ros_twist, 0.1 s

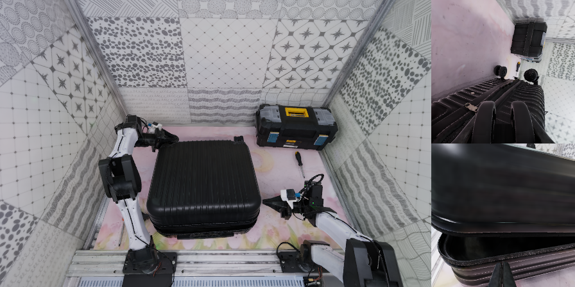R 189 -152 143, 16 98 -8, 99 -16 3, 0. L 476 253 176, 27 -86 -44, 15 -41 90, 45. Camera -106 62 887, 62 -1 -78, -1 -100 1

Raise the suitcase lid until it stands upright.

right_twist: {linear: {x: 0.000, y: 0.000, z: 0.000}, angular: {x: 0.00, y: 0.00, z: 0.00}}
right_gripper: {position: 0.000}
left_twist: {linear: {x: -0.001, y: 0.009, z: 0.001}, angular: {x: -0.01, y: 0.07, z: 0.04}}
left_gripper: {position: 0.000}
